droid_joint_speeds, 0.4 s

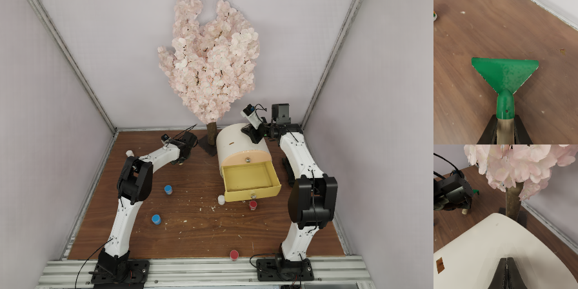R joints 1 104 95 -34 -41 -33, 481 -181 265, 54 67 -51, 79 -62 3, 0. L joints -26 140 111 -41 -42 -64, 530 178 37, 51 49 -70, 71 -70 3, 18. Camera -121 -76 890, 64 2 -77, -1 -100 -3

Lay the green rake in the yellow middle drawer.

[0.00, 0.00, 0.01, -0.01, 0.00, 0.00, 1.00, -0.21, -0.69, -0.77, 0.37, 0.08, 0.44, 0.86]
